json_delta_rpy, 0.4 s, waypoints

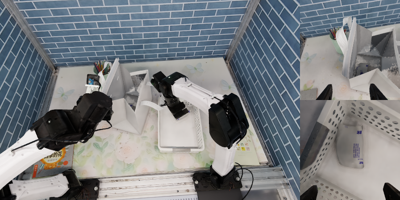R 326 -161 113, 17 -25 -95, -90 -43 -5, 91. L 249 143 338, 86 -3 -50, -9 -99 -10, 53. Camera -113 -20 860, 55 -2 -83, -6 -100 -1

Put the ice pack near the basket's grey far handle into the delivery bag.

{"right": {"position": {"x": 12.8, "y": -13.7, "z": -46.2}, "rotation": {"roll": 0.4, "pitch": 0.8, "yaw": 0.8}}, "left": {"position": {"x": -0.1, "y": 0.1, "z": -0.2}, "rotation": {"roll": 0.1, "pitch": 0.1, "yaw": 0.0}}}
